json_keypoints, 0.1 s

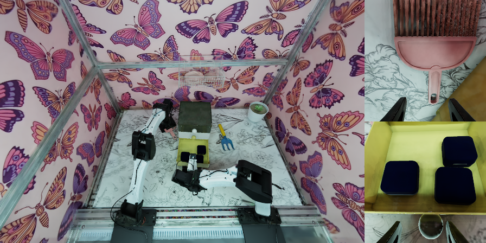R 239 18 41, 73 -3 -69, -7 -100 -4, 57. L 504 161 64, 14 -7 -99, 46 -88 13, 51. Camera -105 61 898, 63 0 -78, -1 -100 -2
{"right": {"points": [152.1, 21.7, 123.4, 242.3, 56.4, 42.6, 236.6, -20.0, 39.8]}, "left": {"points": [487.7, 169.6, 182.7, 520.6, 129.7, 68.6, 487.7, 192.5, 59.6]}}

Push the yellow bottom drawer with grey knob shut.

{"right": {"points": [179.1, 19.2, 115.7, 274.7, 55.1, 42.0, 269.7, -20.9, 37.9]}, "left": {"points": [487.8, 169.6, 182.7, 520.3, 130.1, 68.6, 488.0, 192.1, 59.7]}}
